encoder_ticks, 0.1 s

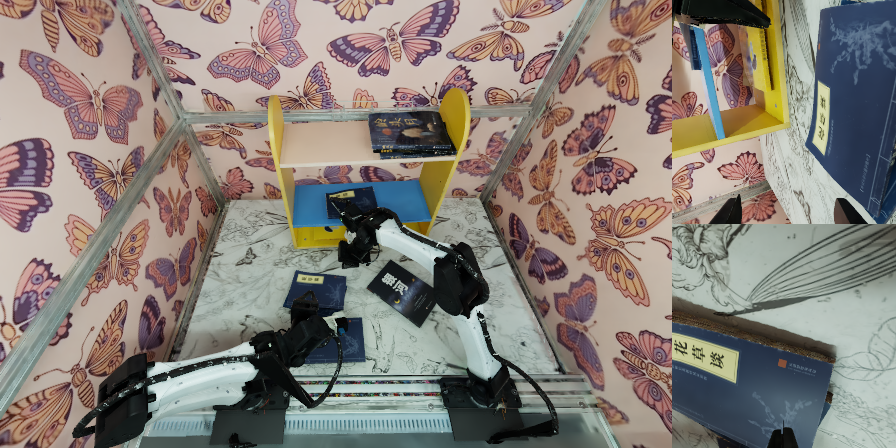R joints 39 128 111 -57 -17 42, 352 50 91, 0 39 -92, 0 -92 -39, 0. L joints -66 50 19 -11 -50 57, 211 152 132, 90 -11 -43, -42 8 -90, 48. Camera -126 66 883, 64 1 -77, -1 -100 -2
2495,3506,3307,1398,1853,2524,0,1302,2614,2266,1922,1475,2699,48

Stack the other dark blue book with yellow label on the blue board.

2499,3510,3316,1389,1843,2527,0,1304,2634,2273,1907,1475,2693,49
